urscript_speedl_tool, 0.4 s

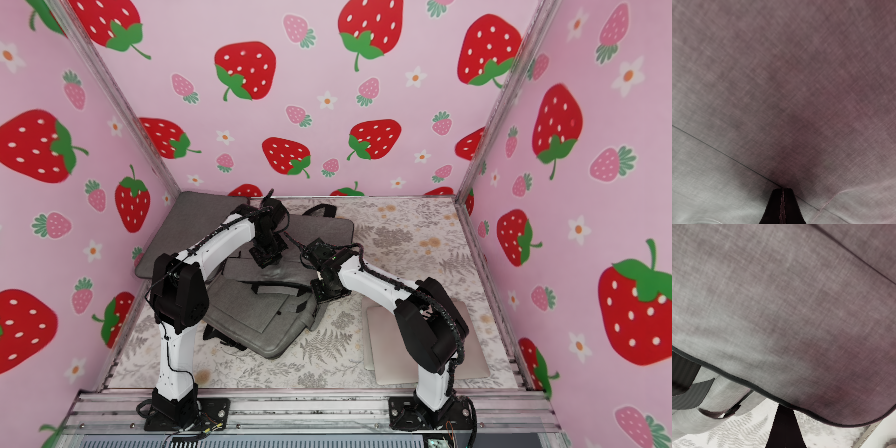R -44 808 382, -19 97 15, 92 12 36, 0. L -211 797 493, 5 100 7, 81 -8 58, 0. Camera 879, -2 78 63, 100 2 0

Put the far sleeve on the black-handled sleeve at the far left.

speedl(in_tool([0.059, 0.046, 0.007, -0.03, 0.01, 0.15]), a=5) # right
rq_move(255) # right
speedl(in_tool([-0.016, -0.008, -0.001, 0.00, 0.00, 0.00]), a=5) # left
rq_move(255) # left
